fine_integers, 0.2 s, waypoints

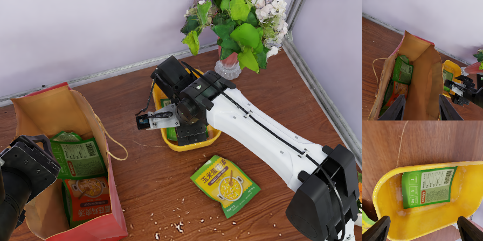R 480 -112 115, 33 0 -94, 94 -9 33, 92. L 377 166 360, 77 -9 -63, 22 -90 38, 46. Camera 154 -3 774, 44 -14 -89, -31 -95 -1
47971,-11201,11498,21340,19490,3672,9206,37671,16614,35962,25669,5317,11789,4613

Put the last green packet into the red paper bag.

49980,-9708,10130,21440,20917,5342,9260,37671,16614,35969,25651,5314,11804,4641
